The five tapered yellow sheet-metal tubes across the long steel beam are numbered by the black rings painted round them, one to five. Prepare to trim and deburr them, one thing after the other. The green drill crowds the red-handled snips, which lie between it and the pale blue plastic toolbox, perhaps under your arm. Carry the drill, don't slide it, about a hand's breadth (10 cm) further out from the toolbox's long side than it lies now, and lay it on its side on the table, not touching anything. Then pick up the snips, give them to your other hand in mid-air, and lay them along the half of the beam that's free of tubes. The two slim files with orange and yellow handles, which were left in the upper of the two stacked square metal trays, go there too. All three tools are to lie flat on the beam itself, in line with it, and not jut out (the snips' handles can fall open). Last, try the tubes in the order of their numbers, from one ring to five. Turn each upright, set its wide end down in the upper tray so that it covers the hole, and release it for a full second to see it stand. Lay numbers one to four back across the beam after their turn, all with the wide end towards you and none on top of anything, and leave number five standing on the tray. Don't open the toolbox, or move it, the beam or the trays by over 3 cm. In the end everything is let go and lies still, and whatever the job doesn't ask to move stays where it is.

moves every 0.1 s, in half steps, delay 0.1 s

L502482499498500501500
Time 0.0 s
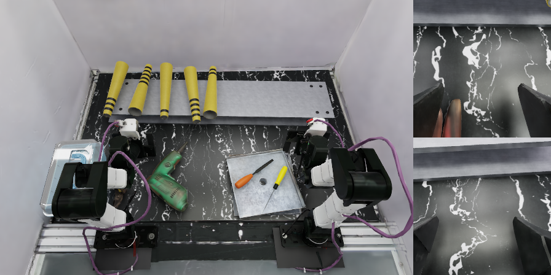C559 R586728385510534594599500489090 L431728383510538592599492493091

L503462501494502502500
L506418504491502504500
L505376513491502504500
L512356508483504507500
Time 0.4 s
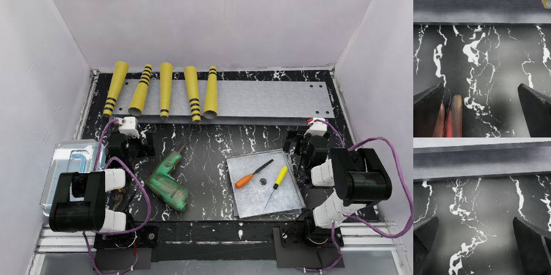C559 R586728385510534594599500489090 L431718384509540591599492493091

L520370490471506508500
L538414452451508512500
L551448420439510514500
L558480398435510516500
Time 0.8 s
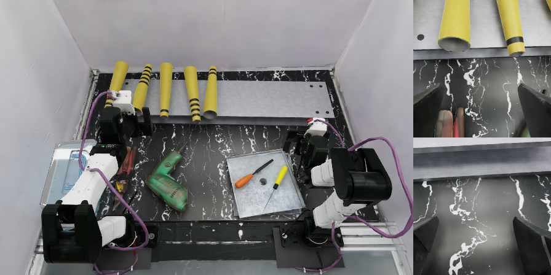C559 R586728385510534594599500489090 L434696386511544589599494491091

L553492392437508515500
L536500405447502513500
L527498418455500512500
L520498433463498511500
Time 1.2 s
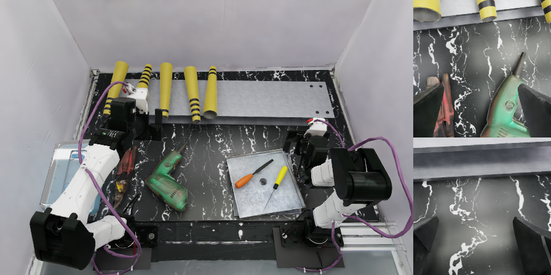C559 R586728385510534594599500489090 L444692374514566574599497485091

L518496445468498511500
L517492456475500508500
L513490464481498506500
L509490475487498505500
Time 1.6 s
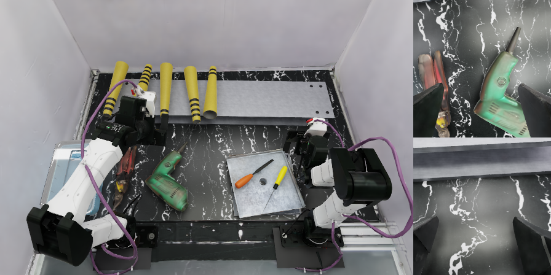C559 R586728385510534594599500489090 L448692366511576564599499483091

L509488479489498505500
L510486483491500504500
L511484485493500503500
L511482485493500503500
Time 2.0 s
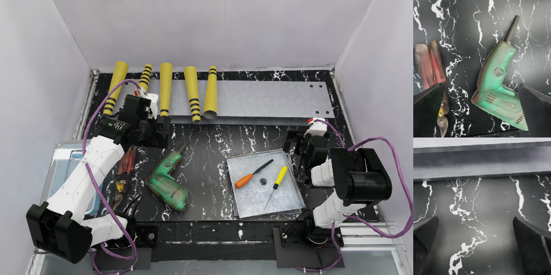C559 R586728385510534594599500489090 L449692363510580559599500483091

L512484486493500503500
L510486492
L505488496
L501488497
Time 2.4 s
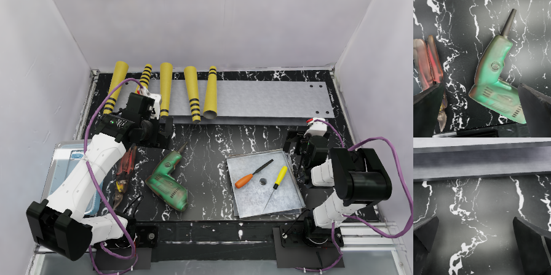C559 R586728385510534594599500489090 L451691361510582556598500483091

L502486499
L503486501
L503486503
L503488503
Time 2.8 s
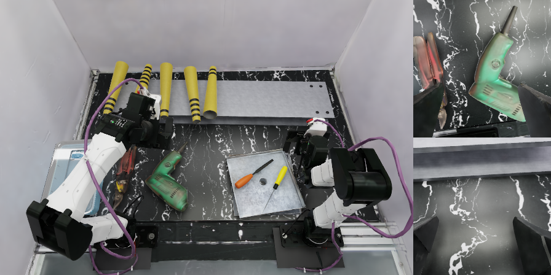C559 R586728385510534594599500489090 L451691361509583555599500483091

L503494501
hold
hold
hold
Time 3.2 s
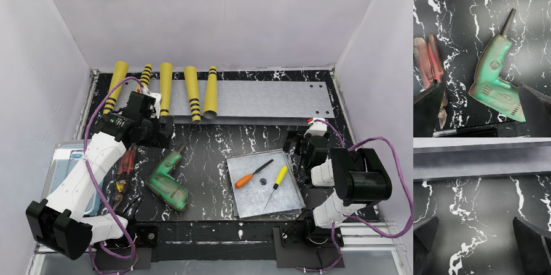C559 R586728385510534594599500489090 L451690361509582556599501483091

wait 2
L501506493497492497500
L502514488492484497500
L503524477484472493500
L504534468479464491500
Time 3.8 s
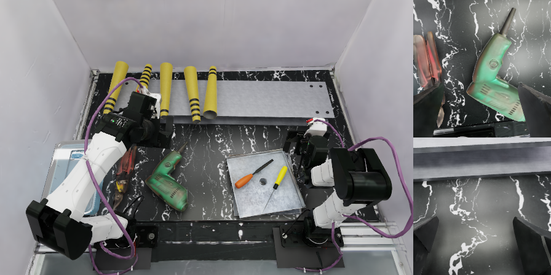C559 R586728385510534594599500489090 L451690360508583555599499487091

L504542462475456491500
L501544456472452490500
L500550452470448491500
L499554451469448489500
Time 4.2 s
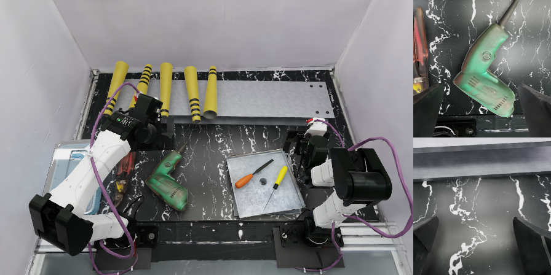C559 R586728385510534594599500489090 L453694356503588548600494505091

L498556447468448491500
L499560444466448492500
L500558444466448490500
L500558444466448490500
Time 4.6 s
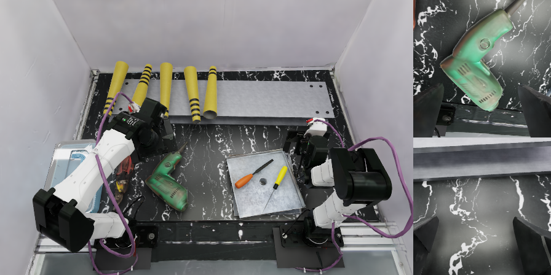C559 R586728385510534594599500489090 L454700351498593536594490532091

L502558441466448490500
L503556440463450489500
L504556438463450489500
L505552439465452489500
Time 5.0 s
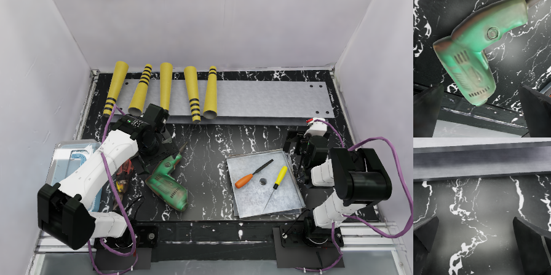C559 R586728385510534594599500489090 L455706346496597524583490554091

L502544447470462491500
L500538452473468492500
L500534457475472493500
L498532458476474495500
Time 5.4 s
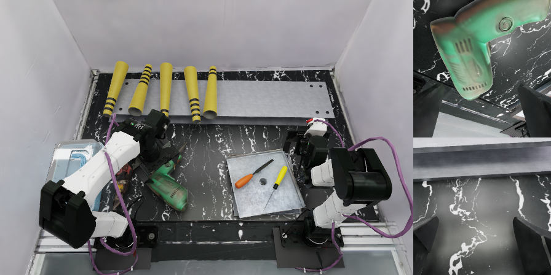C559 R586728385510534594599500489090 L457710341498599515573491568091

L496532458477476497500
L494526464480482498500
L494528464478482498500
L493528462478482498500
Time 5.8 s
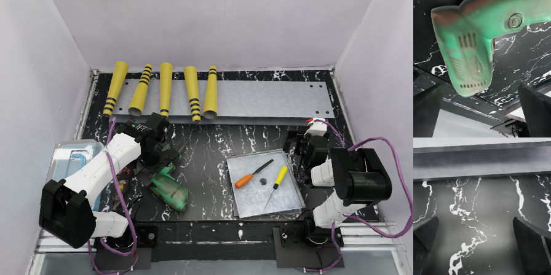C559 R586728385510534594599500489090 L458712339499599511567493574091

L492530460478482498500
L491526463480486499500
L490520470482490499500
L489516474485492500500
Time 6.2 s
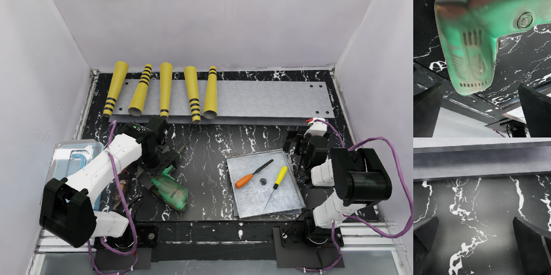C559 R586728385510534594599500489090 L458713338500600507563495578091

L489516474487494501500
L487516475487496501500
L487516473487496501500
L488512477487496501500
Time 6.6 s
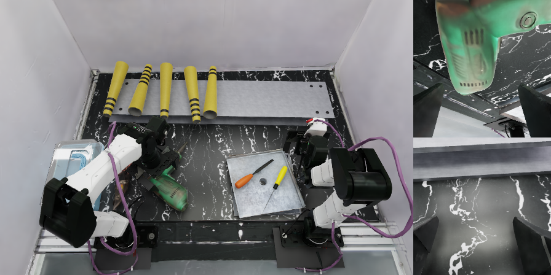C559 R586728385510534594599500489090 L458714337500600505561496579091

L491506484492498501500
L497500493
L498500494
hold
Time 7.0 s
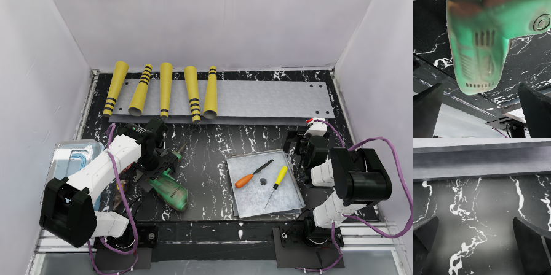C559 R586728385510534594599500489090 L457715335500600501560499580091

hold
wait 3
L493506505
L488514507502496499500
L489544509
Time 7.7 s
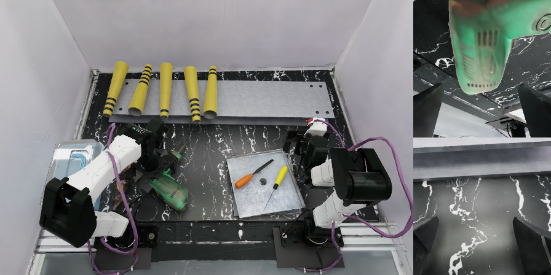C559 R586728385510534594599500489090 L456716334499600500560500580091

L495568509
L504558514506502498500
L509556522509504496500
L512554530511504495500
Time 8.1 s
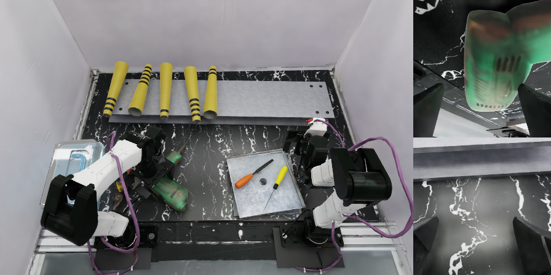C559 R586728385510534594599500489090 L454724332498600496557504582091

L509556522509504496500
L505550517506504500500
L504528516506504500500
L504514514506504500500
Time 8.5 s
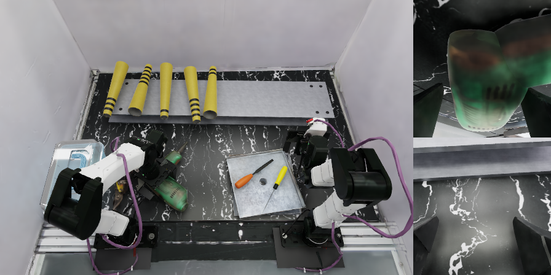C559 R586728385510534594599500489090 L455731334500600499557501582091

L503506512506504500500
L501504513504504500500
L501504513504504500500
L503504512504504500500
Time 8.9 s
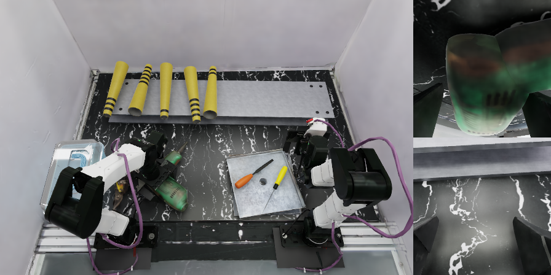C559 R586728385510534594599500489090 L455732334500600499558501582091

L503502512504502500460
L500502511504502500460
L498500505503500503460
L496500502502500504460
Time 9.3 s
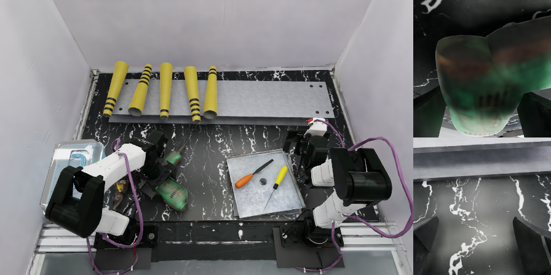C559 R586728385510534594599500489090 L456733335501600500559499581079

L496502502502500504460
L496500502502500504460
L496500502
L496500502
L495484504
L494468502
L494440502
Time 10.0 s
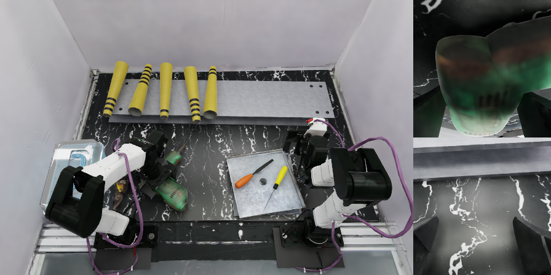C559 R586728385510534594599500489090 L456733335501600500559499581079

L498412505
L505400502
L519396505503500486490
L526414506506498482490
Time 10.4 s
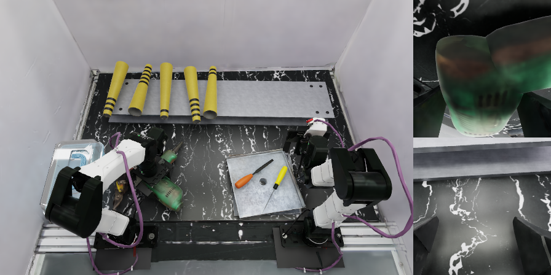C559 R586728385510534594599500489090 L451728335491600498559507581079

L528432506507498480490
L527446502505500481490
L528452504507500480490
L529452507507500480490
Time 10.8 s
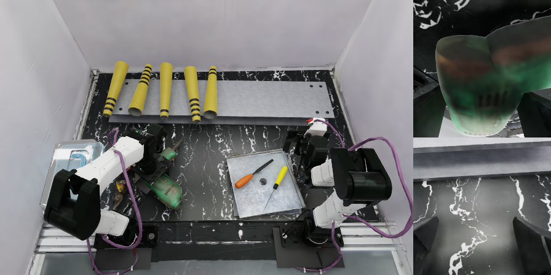C559 R586728385510534594599500489090 L451724334490599497559508581079

L532452509509500479490
L531456511509500479490
L527466508508500482490
L520484502501500487490
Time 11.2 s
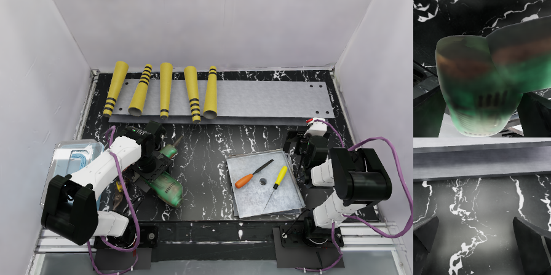C559 R586728385510534594599500489090 L453719335495600501559502581079

L513498499497500493490
L508504499
L505504502
L504504505
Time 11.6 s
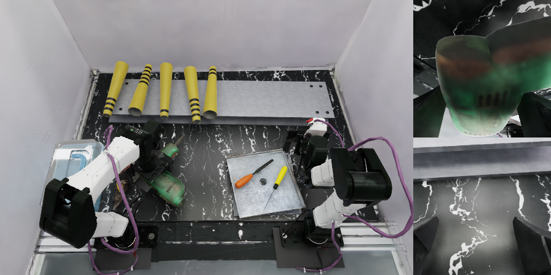C559 R586728385510534594599500489090 L454717335499600500559500581079

L502504506
L500504506
L500504506
L502502506
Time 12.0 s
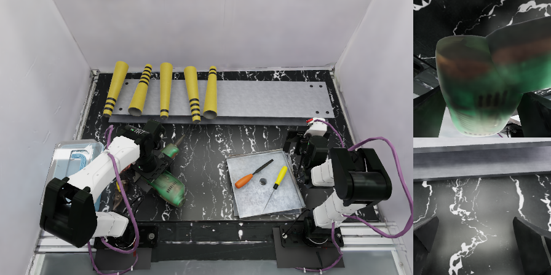C559 R586728385510534594599500489090 L455718334499600500559501581079

L502500506
L502500504
hold
hold
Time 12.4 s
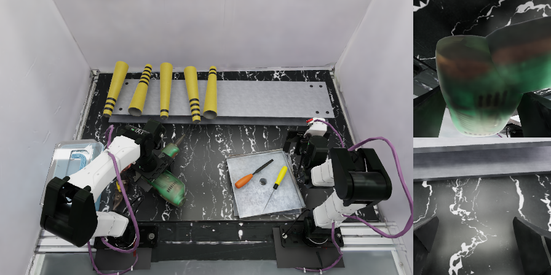C559 R586728385510534594599500489090 L455718335499600500559500581079

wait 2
L516502502
L531502502
L561504505
L584504509
L574502511
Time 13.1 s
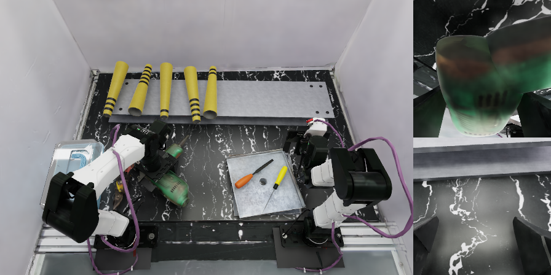C559 R586728385510534593599500489090 L459719335498600499560502580079

L577504514504492498490
L576506512504490498490
L564506508503492501490
L560520508504494498490
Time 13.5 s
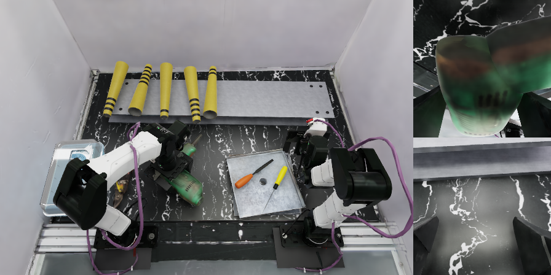C559 R586728385510534593599500489090 L471720336499600499561502580079

L545528510504494498490
L534528510504494500490
L525532507
L515530505
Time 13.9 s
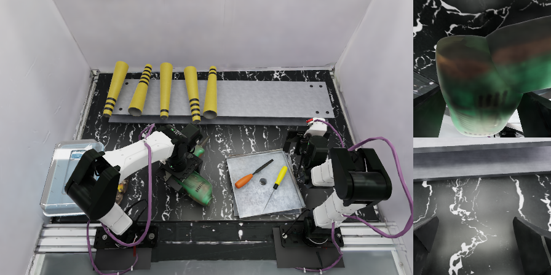C559 R586728385510534593599500489090 L478724337498600499559502580079

L506528504
L500530500
L493530494
L489534489
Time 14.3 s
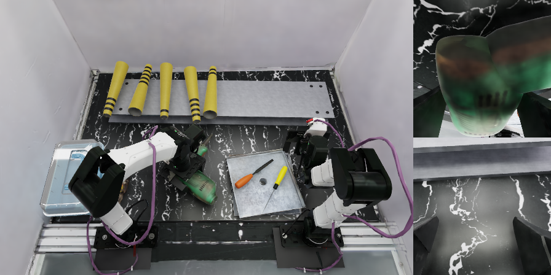C559 R586728385510534593599500489090 L481726339501600501559499581079

L489532489
L490534491
L492534490
L492530492
